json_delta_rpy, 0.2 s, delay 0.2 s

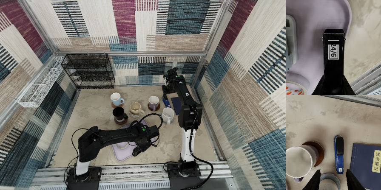R 518 -262 168, 40 8 -91, 19 -98 -1, 44. L 141 -54 62, 1 -1 -100, -81 -59 -1, 24. Camera -103 -59 901, 63 -1 -78, -4 -100 -1

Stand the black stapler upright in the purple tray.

{"right": {"grip": 0.48}, "left": {"position": {"x": 1.7, "y": 5.5, "z": -13.3}, "rotation": {"roll": 1.2, "pitch": 0.0, "yaw": 0.5}, "grip": 0.00}}
